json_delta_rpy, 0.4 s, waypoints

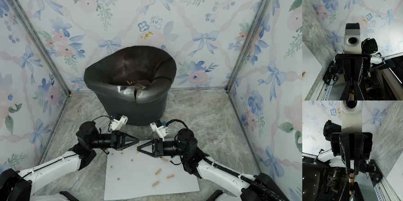R 182 -3 248, 1 100 -2, 30 -2 -95, 6. L 214 18 257, -1 -100 0, -30 0 95, 6. Camera -115 -73 876, 66 3 -75, 0 -100 -4

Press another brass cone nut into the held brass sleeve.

{"right": {"position": {"x": 27.8, "y": -6.3, "z": 14.5}, "rotation": {"roll": 1.8, "pitch": -2.0, "yaw": -6.2}, "grip": 0.00}, "left": {"position": {"x": -31.5, "y": 0.1, "z": -11.4}, "rotation": {"roll": 1.4, "pitch": 2.9, "yaw": -8.4}, "grip": 0.02}}
